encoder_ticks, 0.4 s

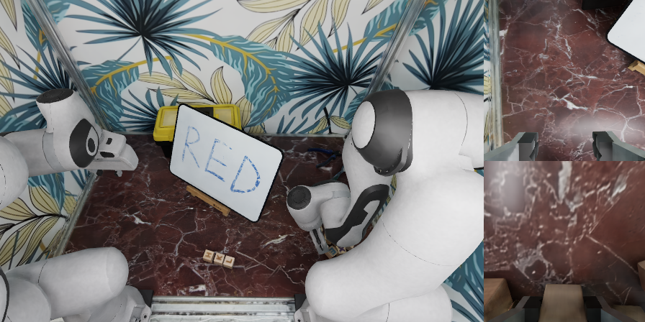R joints -6 15 4 -162 -99 155 38, 275 -313 24, 9 -39 -92, 97 22 0, 29. L joints 17 -33 -10 -163 -6 131 59, 329 354 263, 0 0 -100, 0 -100 0, 44. Camera -102 -45 882, 62 0 -79, 2 -100 2
1975,2224,2099,205,925,3817,2481,29,2244,1674,1940,190,1975,3537,2714,44

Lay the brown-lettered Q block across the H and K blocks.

1975,2071,2102,121,1085,3829,2311,0,2244,1674,1940,190,1975,3537,2714,43
